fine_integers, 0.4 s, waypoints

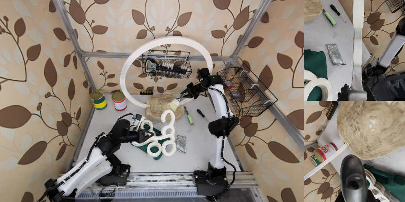R 449 -115 287, 24 58 -78, -50 -61 -62, 25. L 147 92 255, 35 -88 -33, -48 -47 74, 17. Camera -176 90 909, 66 1 -75, 7 -100 4
44887,-11466,28741,-23418,7542,-752,2530,14662,9237,25519,19546,-2852,6983,1719

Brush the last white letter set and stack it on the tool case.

42870,-19295,24174,-22981,7954,-2427,2124,14754,9160,25925,19429,-2855,7079,0
